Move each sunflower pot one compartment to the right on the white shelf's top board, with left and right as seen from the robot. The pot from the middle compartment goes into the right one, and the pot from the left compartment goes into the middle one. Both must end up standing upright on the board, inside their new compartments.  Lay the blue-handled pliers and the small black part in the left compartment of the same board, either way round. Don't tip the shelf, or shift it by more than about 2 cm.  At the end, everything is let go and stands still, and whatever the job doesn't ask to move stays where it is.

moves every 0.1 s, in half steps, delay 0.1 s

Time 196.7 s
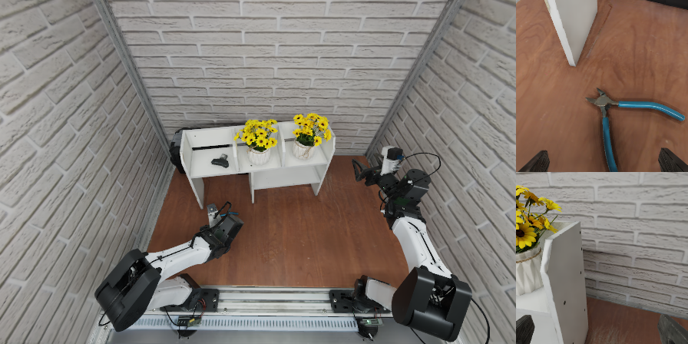C550 R595635379470501595595501530094 L453702348471563572593501536083

hold
hold
L499510511500500500460
L497518521500500500460
L498526532500502500468
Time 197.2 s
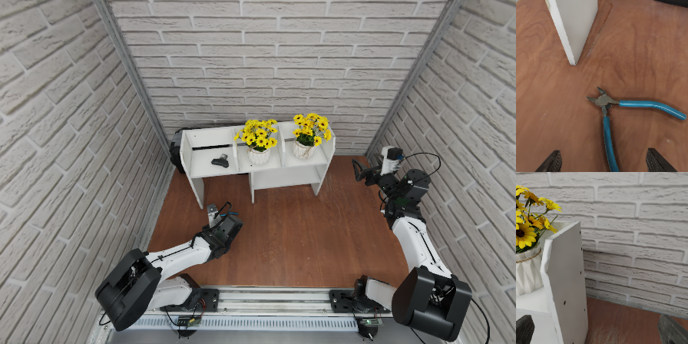C550 R595635379470501595595501530094 L453704349470564571593502537044

L499526537501502498488
L504526540505504495493
L509526541506506492500
L510528537506506492500
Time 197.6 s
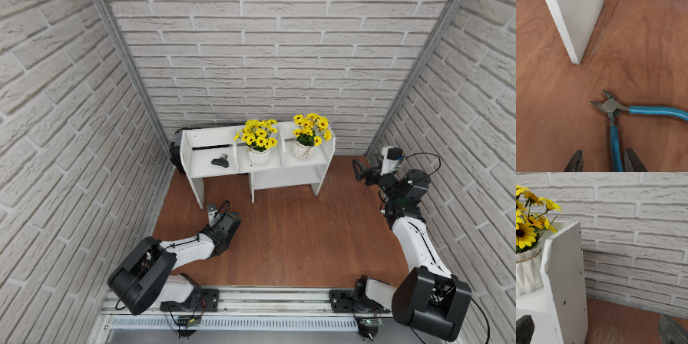C550 R595635379470501595595501530094 L450710352468564570592505538032

L513524532506506492500
L516518529506506492500
L514508523506506492500
L513506519506506492500
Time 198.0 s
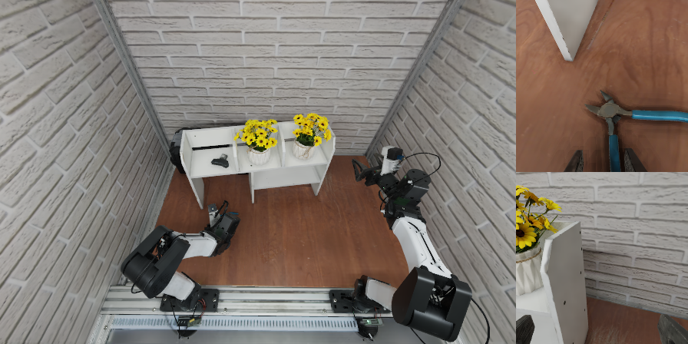C550 R595635379470501595595501530094 L450714355469564570593504538032

L510508516507504494500
L510514514505504495500
L510514514503504495500
L508512514503504495500
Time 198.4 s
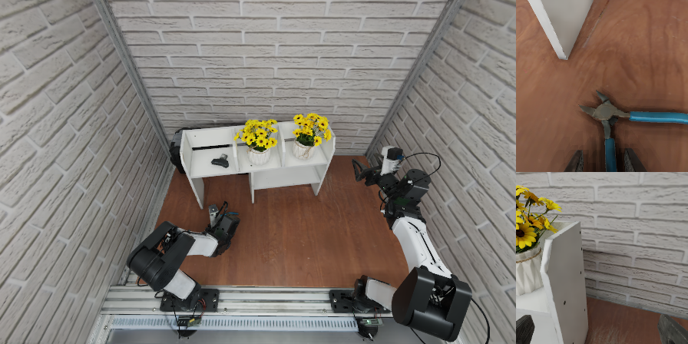C550 R595635379470501595595501530094 L450717356469564571593504537032

L508508514505504495500
L509504512503504495500
L509500510503504495500
L509498510503504495500
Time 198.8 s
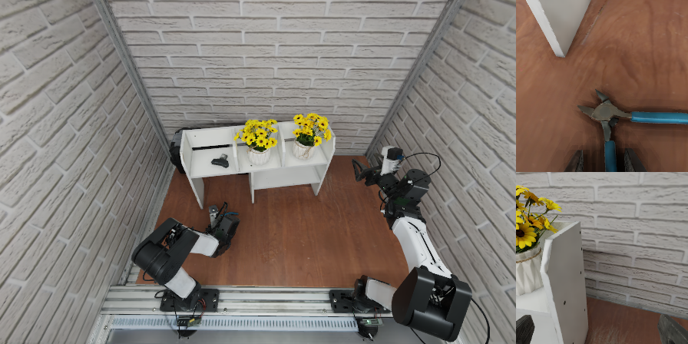C550 R595635379470501595595501530094 L450718356469563571593503537032

L509498510503504495500
L508500508501504496500
L508500506
L505500503
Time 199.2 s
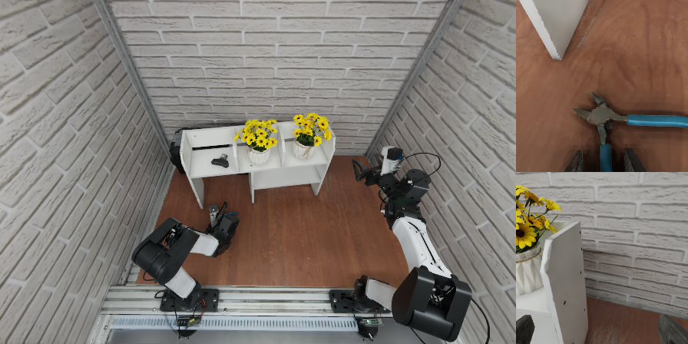C550 R595635379470501595595501530094 L451718357471563572593502536032

L503500503
hold
hold
hold
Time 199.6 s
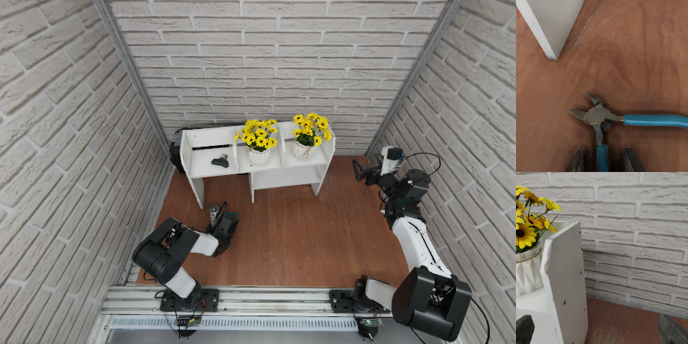C550 R595635379470501595595501530094 L451718357472563572594501535032

hold
L500498500502498499468
L500498500502498499468
L500498500500498500489
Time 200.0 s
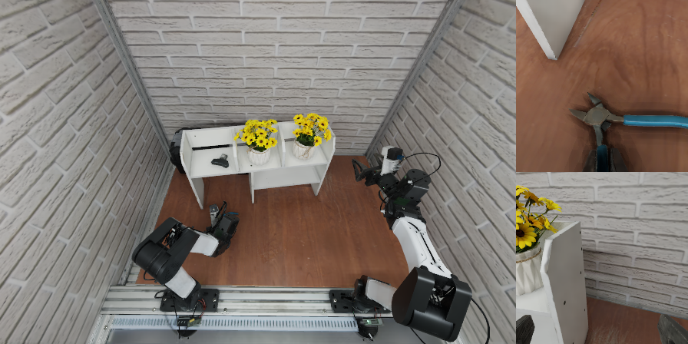C550 R595635379470501595595501530094 L451718358472563572593501536008

L499500498500500500493
L500500500500500500493
L500500500500500500493
L502474499
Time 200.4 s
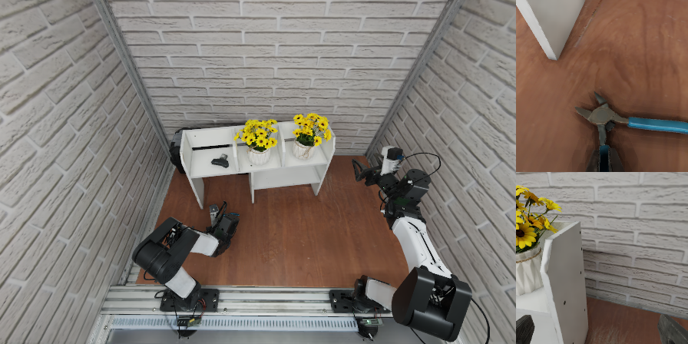C550 R595635379470501595595501530094 L451718357472563572593501536008

L502448499
L504422499
L506408500
L504414491
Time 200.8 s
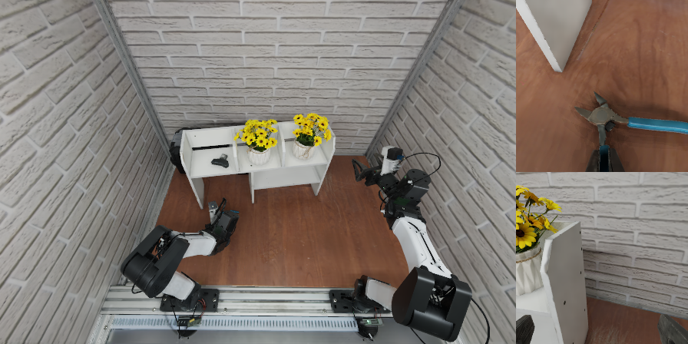C550 R595635379470501595595501530094 L452708359473562574593499536008

L501422481495498503493
L497452480493498504493
L492474486495496503493
L489494488495496505493
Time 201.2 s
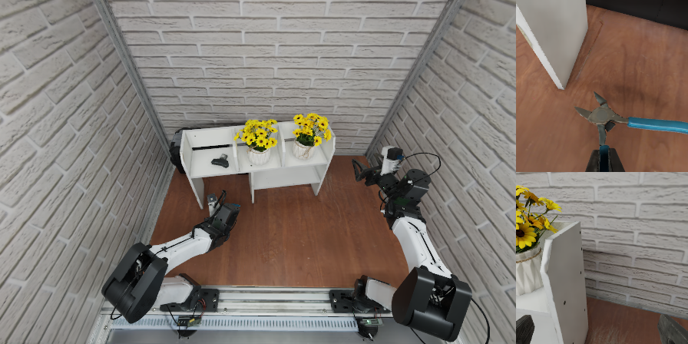C550 R595635379470501595595501530094 L453699357473563573594499535008

L492494494
L496488499
L499486502
L499484504506498500493
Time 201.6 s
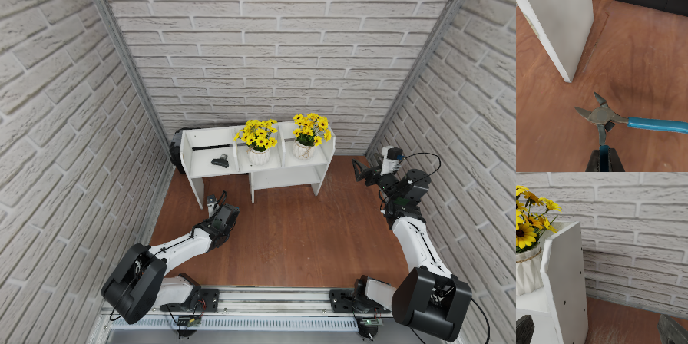C550 R595635379470501595595501530094 L452700356472565570593502536008

L502484506506498498493
L501488504
L501492504
hold
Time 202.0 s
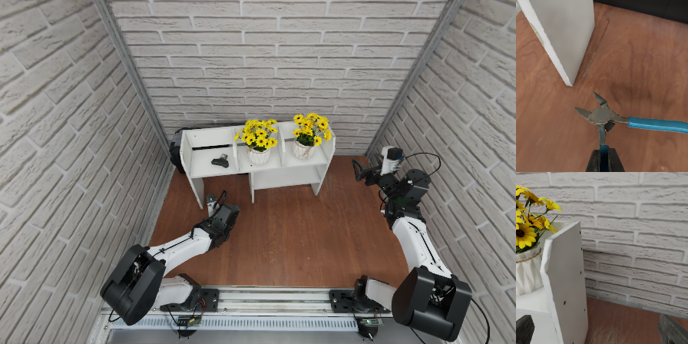C550 R595635379470501595595501530094 L452698356471564572593501536008

hold
hold
L498454499502504501493
L498408499505510503493
L495368495509512502493
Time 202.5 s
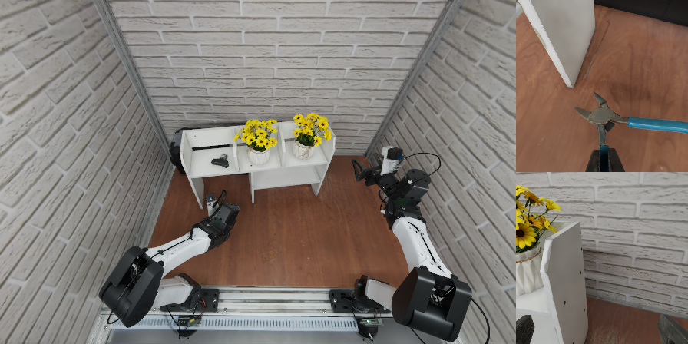C550 R595635379470501595595501530094 L452692357472562574593499536008

L489364488505514505493
L482382480496516509493
L476398479489516513493
L474406494484518517493
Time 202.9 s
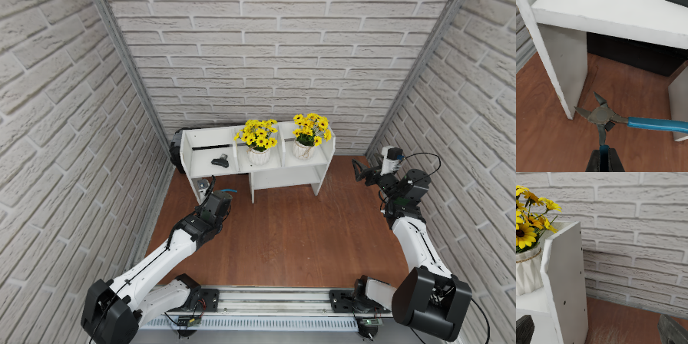C550 R595635379470501595595501530094 L451665357477554581595493531008

L476410510480518520493
L481426538478516520493
L489444561476516521493
L495474574475514517493
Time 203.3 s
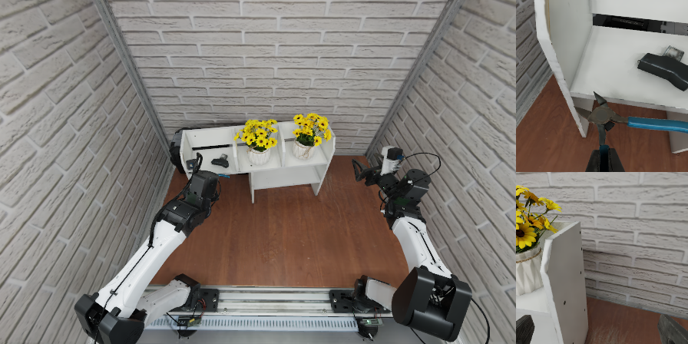C550 R595635379470501595595501530094 L446645363475554580595500530008

L498488579480510509493
L501494576485508504493
L500500581487502499493
L498504585491498496493
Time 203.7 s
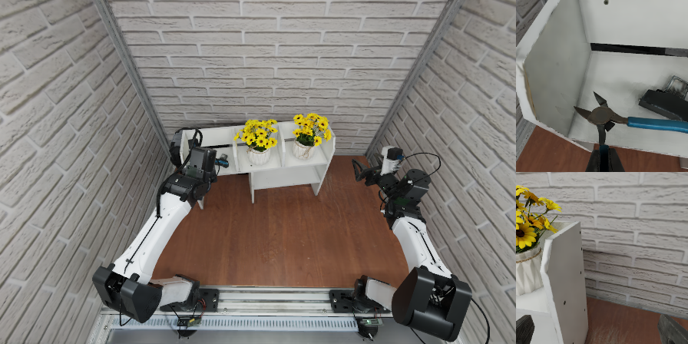C550 R595635379470501595595501530094 L444641375472558577595506530008

L495510590492494494493
L492526587493488489493
L492538579493486487493
L493544566494484485493
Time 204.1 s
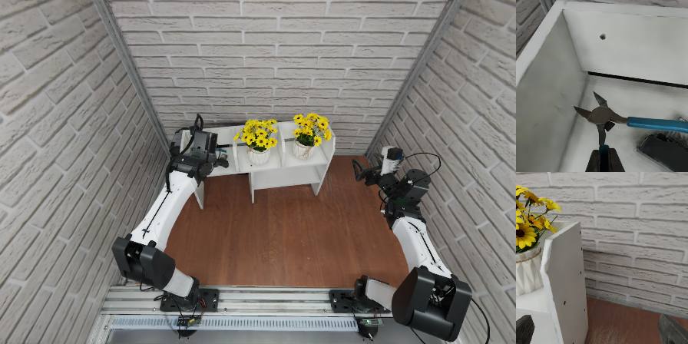C550 R595635379470501595595501530094 L442642389468560573593505537008

L494536549495488487493
L496536532497492490493
L497538521498496492493
L499542519498498494493
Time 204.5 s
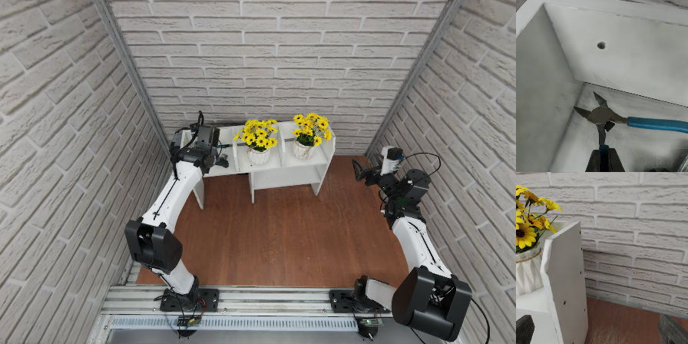C550 R595635379470501595595501530094 L441645394466562571591502542008

L499546519
L499544519
L501542520
L501542520
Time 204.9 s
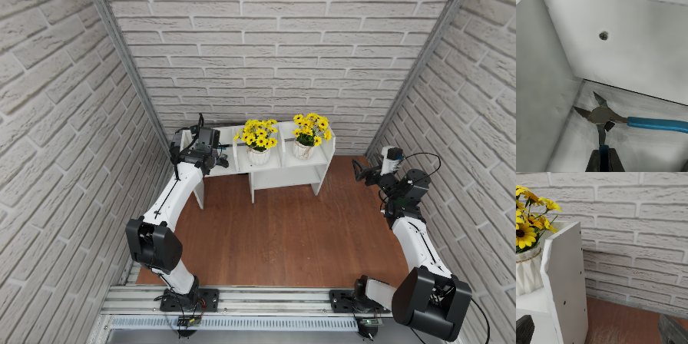C550 R595635379470501595595501530094 L441648395466563570591502543008

L501546520
L501546518
L500542516
L500534516
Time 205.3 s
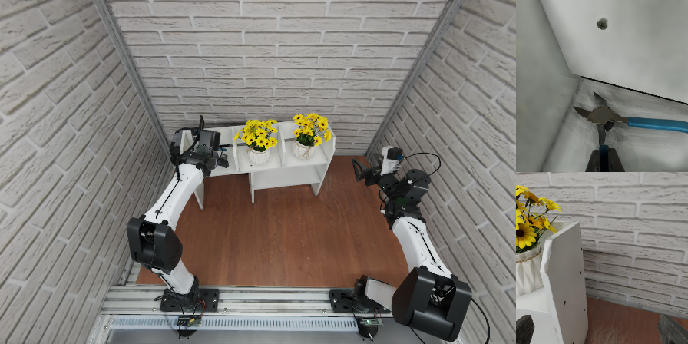C550 R595635379470501595595501530094 L441651395466563570590502543008

L502528516
L502528514
L502530514
L502530514
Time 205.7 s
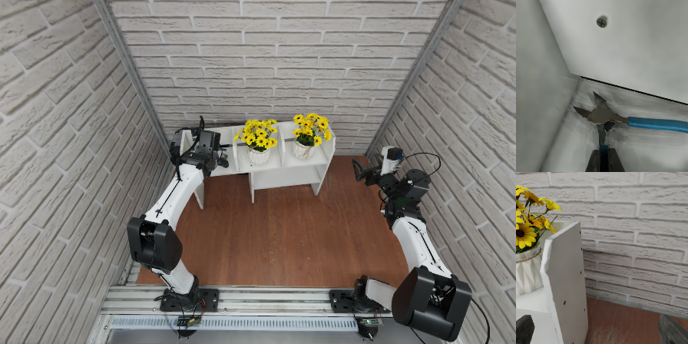C550 R595635379470501595595501530094 L441651396466562571590501543008

L503528510
L503518505
L503506503
hold
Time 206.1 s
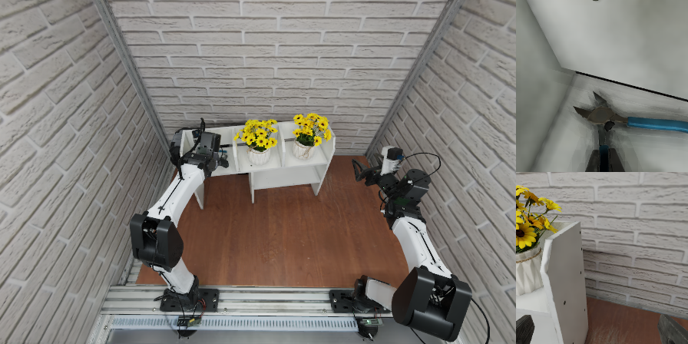C550 R595635379470501595595501530094 L441655397467564570591501542008

hold
hold
hold
hold
L499500498500500500516
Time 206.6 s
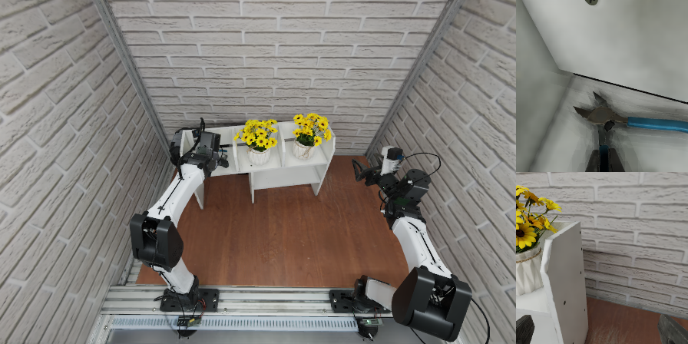C550 R595635379470501595595501530094 L441655397467564570591500542008

L499500498500500500515
L499500498500500500512
hold
hold
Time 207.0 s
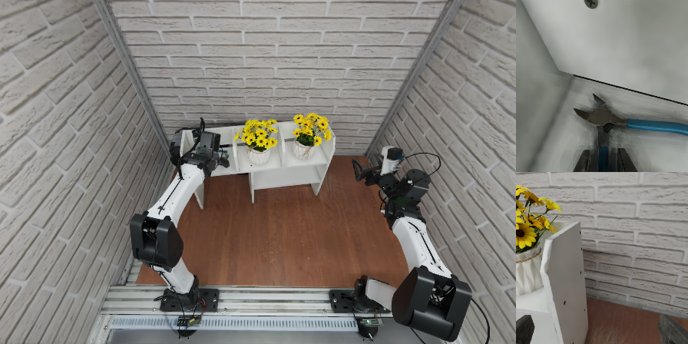C550 R595635379470501595595501530094 L441655397467563570591500542021

hold
L499482498
L499464498
L501442487
L503430479
L505448449
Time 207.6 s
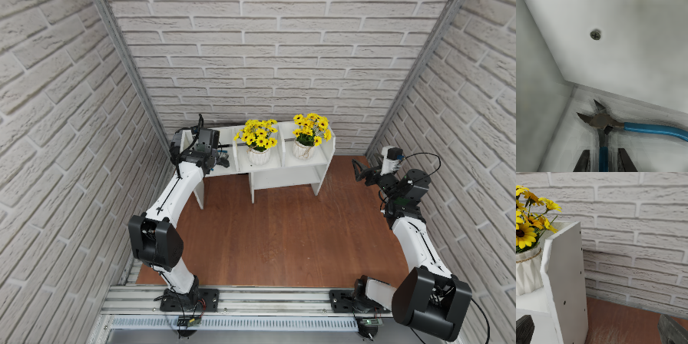C550 R595635379470501595595501530094 L441647397468562571591499542021

L509464423494500502500
L508468405495498503500
L507468416
L503474427
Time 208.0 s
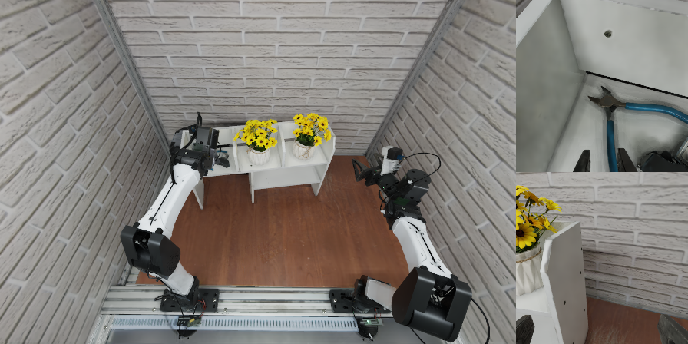C550 R595635379470501595595501530094 L443642387469563571591499541021

L498484438497496503500
L499490442495496503500
L499488449
L498486453
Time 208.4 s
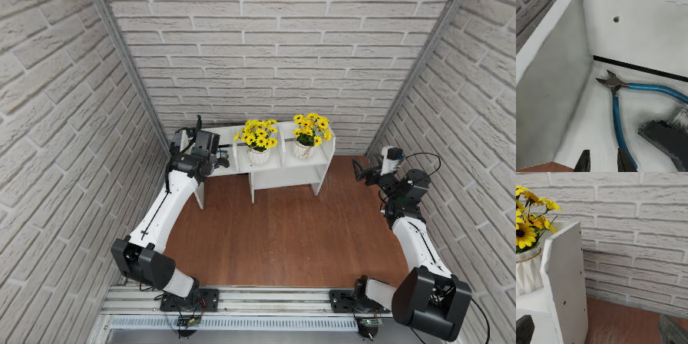C550 R595635379470501595595501530094 L444640380468564570591499542021

L497488457
L496490462
L495490466
L496490468
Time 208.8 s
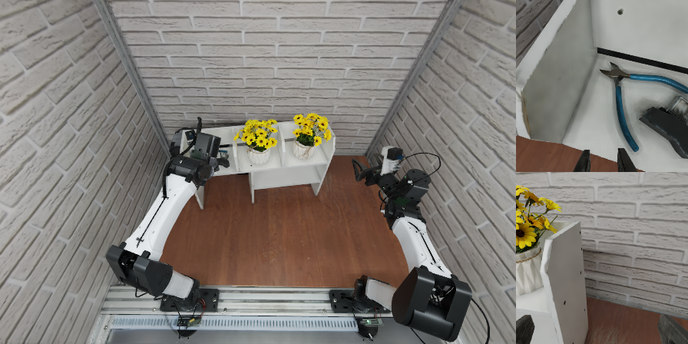C550 R595635379470501595595501530094 L444639376468564570591499542021

L496488468
L496490470
L496492476
L495494481
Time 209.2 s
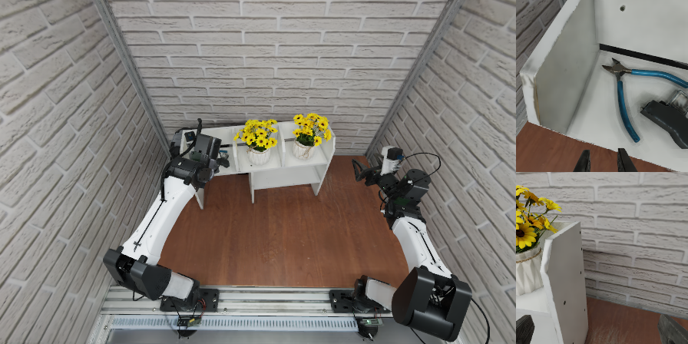C550 R595635379470501595595501530094 L444639374468564570591499542021

L494494485
L494494485
L494492485
L496492486
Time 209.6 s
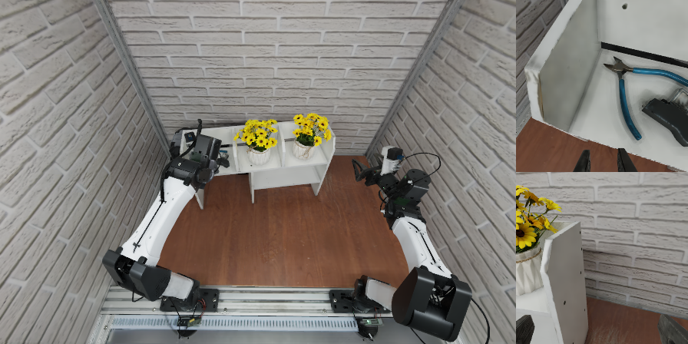C550 R595635379470501595595501530094 L444639373467564569591500542021

L498496492
L499498496
hold
hold
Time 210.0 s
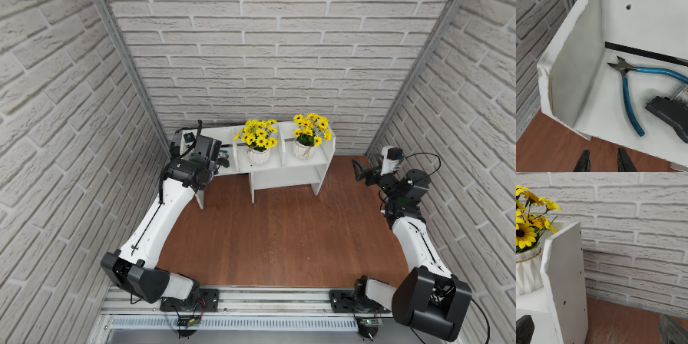C550 R595635379470501595595501530094 L444638372466564569590501543021

hold
hold
hold
hold
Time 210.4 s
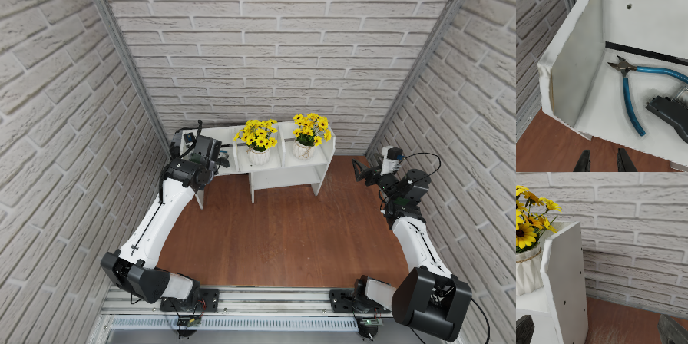C550 R595635379470501595595501530094 L444638372466564569590501543021

hold
hold
hold
hold
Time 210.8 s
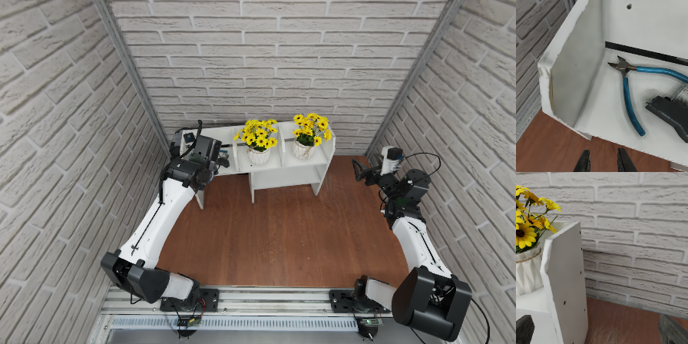C550 R595635379470501595595501530094 L444638372466564569590501543021

hold
hold
hold
hold
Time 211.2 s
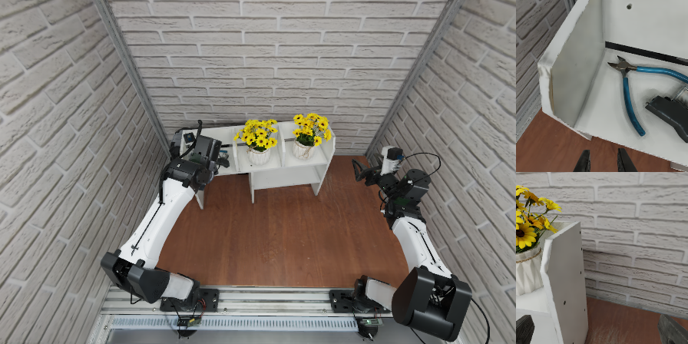C550 R595635379470501595595501530094 L444638372466564569590501543021

done
